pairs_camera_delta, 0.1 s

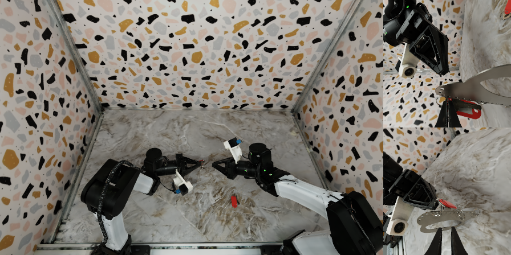R 98 149 820, -87 -3 49, 49 -13 86, 12. L 25 149 829, 98 -9 17, -7 63 77, 2. Camera 875, 2 -64 -77

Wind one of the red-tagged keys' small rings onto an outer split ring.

R: position x=+4 y=+6 z=-2 rotation rx=+6.5 ry=+5.1 rz=-9.4 grip=+2 | L: position x=+1 y=+6 z=+0 rotation rx=-0.7 ry=+2.0 rz=+4.1 grip=-2
